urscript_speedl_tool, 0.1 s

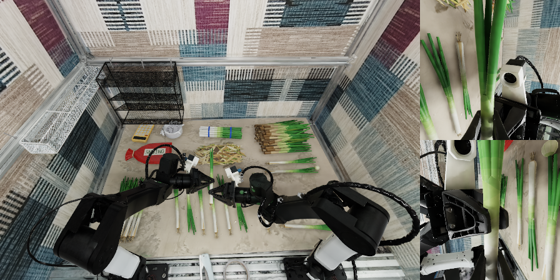R 4 674 286, -97 19 17, 19 98 -2, 13. L -8 674 334, 92 35 16, 36 -93 1, 13. Camera 798, -1 78 63, 100 1 0

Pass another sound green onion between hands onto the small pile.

speedl(in_tool([0.003, 0.004, -0.032, -0.05, 0.04, 0.01]), a=5) # right
rq_move(157) # right
speedl(in_tool([-0.003, 0.002, -0.021, 0.03, 0.00, 0.01]), a=5) # left
rq_move(225) # left
